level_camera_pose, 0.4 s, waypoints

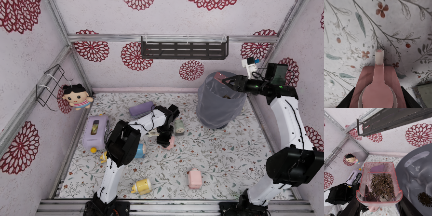R 296 502 577, -74 31 60, 65 58 49, 54. L 23 833 459, 9 100 -3, 26 1 97, 56. Camera 879, 0 76 65, 100 0 0
R574626394426531560565558549054 L506708365509600497526501597056

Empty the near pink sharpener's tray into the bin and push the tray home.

R581624400431532564567562541050 L506711365509600497526500596046
